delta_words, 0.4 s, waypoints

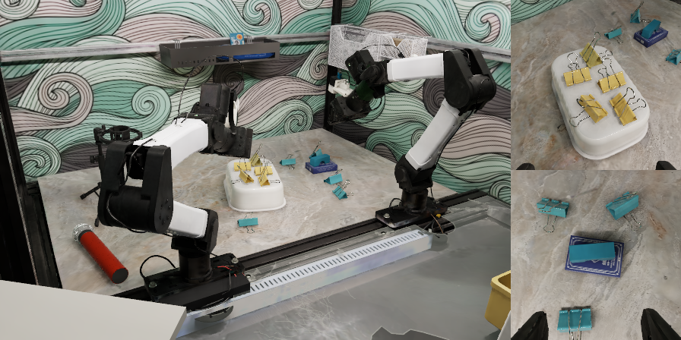R 256 412 1349, -34 73 60, 86 -1 50, 53. L -52 384 1047, 23 45 86, 97 0 -25, 73. Camera 603, 0 39 92, 100 0 0

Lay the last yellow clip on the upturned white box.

R right 0 L right 1 up 5 near 1 cw 1 open 1
